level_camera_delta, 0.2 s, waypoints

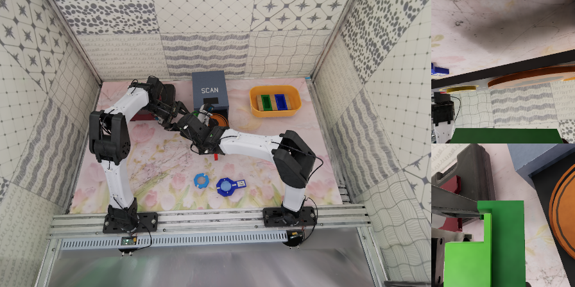R -98 772 511, -33 61 72, 81 58 -12, 24. L -120 798 550, 80 59 -11, 24 -14 96, 70. Camera 941, 0 87 49, 100 0 0

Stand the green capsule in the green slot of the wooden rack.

R500498501501500499490 L500500500500500500515
